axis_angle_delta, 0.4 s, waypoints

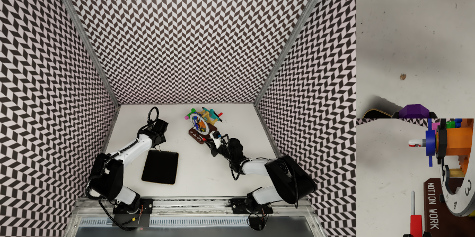R 321 -103 112, 68 68 -29, 70 -71 -3, 9. L 343 205 108, 51 14 -85, 35 -93 6, 24. Camera -120 56 881, 63 1 -78, 0 -100 -2

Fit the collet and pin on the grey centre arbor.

right position: 0.5 0.0 1.3; rotation: 0.48 -0.76 -0.43 3.5; gripper: 0.0
left position: 4.5 -1.5 6.7; rotation: 0.53 -0.62 -0.58 26.0; gripper: 0.0
